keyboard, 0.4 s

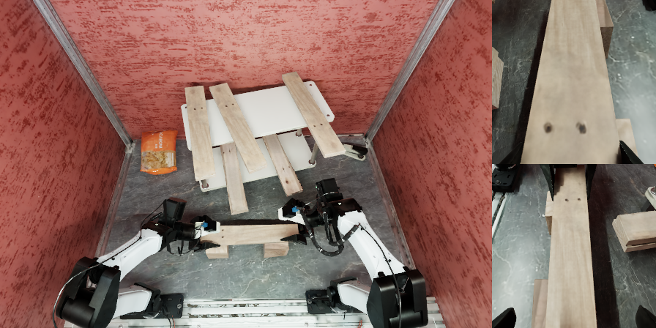R 108 831 314, -81 58 2, -2 -6 100, 92. L -119 906 304, 82 57 7, 3 8 -100, 65. Camera 1005, -1 83 56, 100 2 0

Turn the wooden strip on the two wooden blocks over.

R> r1 L> f1 z28
